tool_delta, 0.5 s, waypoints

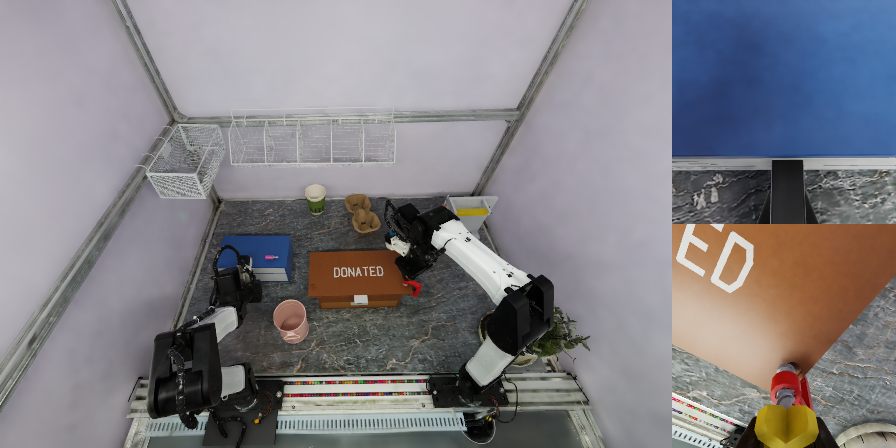R 210 721 393, -2 100 -1, 83 2 56, 29. L -291 846 433, 0 69 73, 100 0 0, 9. Camera 888, -1 77 63, 100 1 0

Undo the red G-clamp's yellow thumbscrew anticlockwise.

R503502502498500501550 L500500500501500499494
